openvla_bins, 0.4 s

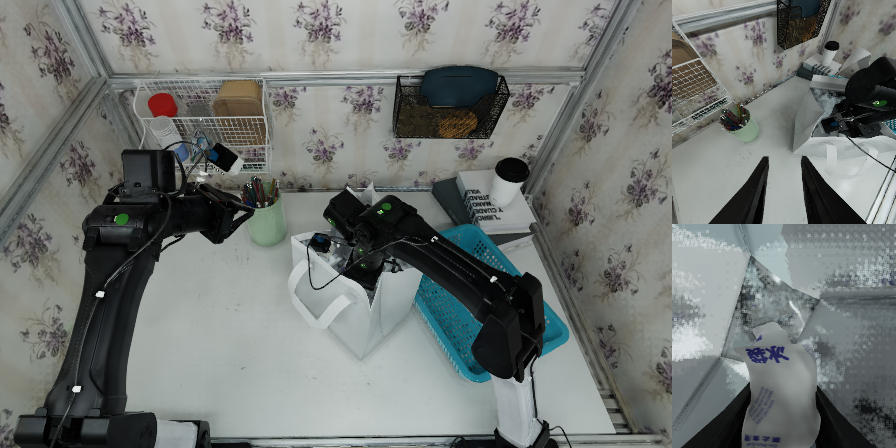R 59 103 844, -2 43 90, 36 -84 41, 51. L -171 -29 709, 55 -13 83, 76 49 -43, 30. Camera 886, 0 -65 -76

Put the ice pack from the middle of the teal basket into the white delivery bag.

128 137 138 127 128 130 128 128 128 128 128 128 128 86
